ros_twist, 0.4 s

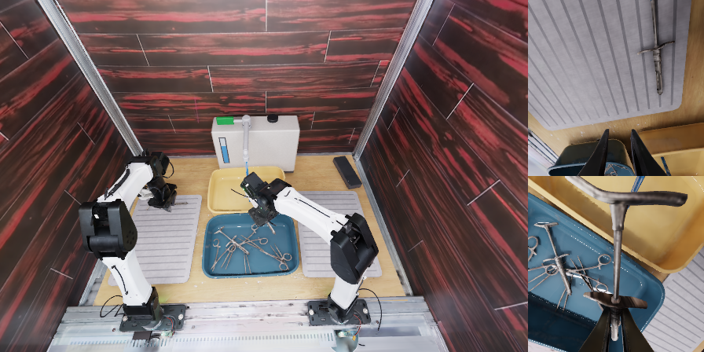R 294 -64 146, 27 8 -96, 55 -83 9, 12. L 362 305 120, -3 -1 -100, 97 -24 -3, 26. Camera -125 -57 894, 63 -1 -77, -3 -100 0

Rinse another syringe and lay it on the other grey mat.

right_twist: {linear: {x: 0.136, y: -0.010, z: 0.030}, angular: {x: 0.52, y: -0.16, z: -0.43}}
right_gripper: {position: 0.000}
left_twist: {linear: {x: -0.124, y: -0.064, z: 0.006}, angular: {x: 0.00, y: 0.01, z: -0.42}}
left_gripper: {position: 0.027}
